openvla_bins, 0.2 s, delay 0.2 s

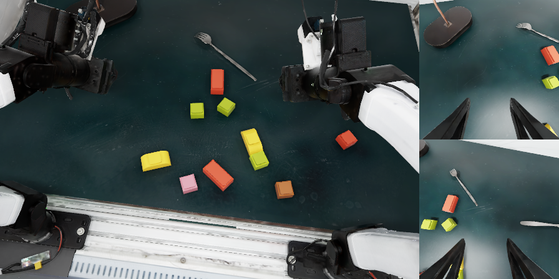R 186 -125 696, -15 -22 96, 98 -12 13, 64. L -236 -148 712, 18 -19 96, 95 30 -12, 64. Camera 700, 1 -45 -89

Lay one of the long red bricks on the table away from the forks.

123 133 124 115 131 122 147 133 133 123 117 125 139 146
